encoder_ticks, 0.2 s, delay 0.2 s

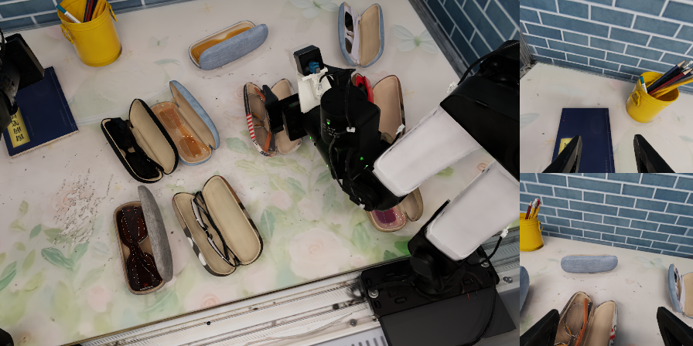R joints 31 85 12 64 25 -3, 334 -188 136, 98 12 -15, 14 -98 12, 89. L joints -11 94 51 19 -16 -17, 473 252 177, 92 8 -39, 16 -98 15, 47. Camera -143 -11 694, 50 -12 -86, -25 -97 -1
2396,3020,2179,2779,2332,2015,89,1918,3118,2633,2261,1869,1860,47

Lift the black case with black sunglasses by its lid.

2522,3019,2197,2802,2405,2035,89,1877,3189,2814,2031,1905,1780,46
